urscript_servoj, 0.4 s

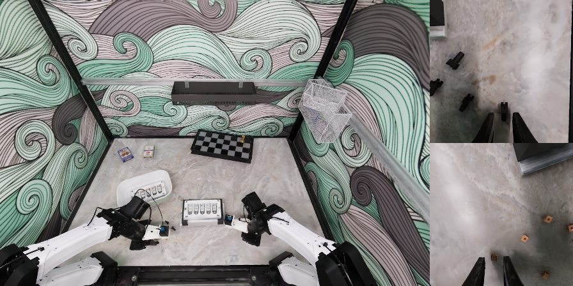R joints 26 65 27 -44 -10 -45, 145 -199 29, 6 22 -97, 95 -31 -1, 20. L joints -28 63 24 -40 20 59, 124 171 28, 0 -38 -92, -100 0 0, 20. Camera -123 -65 854, 69 -1 -72, 0 -100 1
servoj([0.4575, 1.1392, 0.4771, -0.7595, -0.1754, -0.7821]) # right
rq_move(198) # right
servoj([-0.4918, 1.0944, 0.4119, -0.6916, 0.3407, 1.0281]) # left
rq_move(198) # left

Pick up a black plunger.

servoj([0.4400, 1.1558, 0.4357, -0.7085, -0.1827, -0.7593]) # right
rq_move(200) # right
servoj([-0.4817, 1.1037, 0.3735, -0.6403, 0.3401, 1.0487]) # left
rq_move(199) # left
